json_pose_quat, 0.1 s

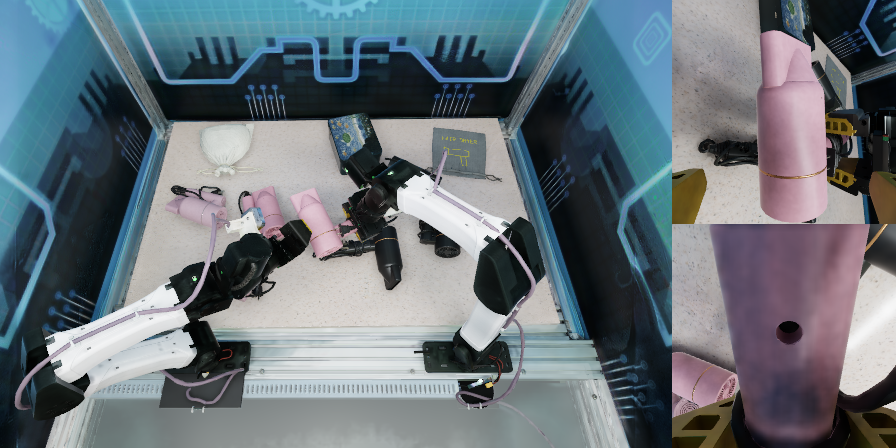R 280 -44 149, 14 29 -95, -84 -46 -27, 42. L 211 98 217, 76 -45 -47, 7 -66 75, 89. Camera -172 -1 943, 50 0 -87, 0 -100 0
{"right": {"position": [0.280, -0.044, 0.149], "rotation": [0.163, -0.855, 0.492, 0.011], "gripper": 0.042}, "left": {"position": [0.211, 0.098, 0.217], "rotation": [0.359, 0.833, 0.201, 0.371], "gripper": 0.089}}

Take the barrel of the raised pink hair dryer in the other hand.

{"right": {"position": [0.284, -0.036, 0.160], "rotation": [0.190, -0.853, 0.486, 0.011], "gripper": 0.000}, "left": {"position": [0.211, 0.098, 0.218], "gripper": 0.090}}
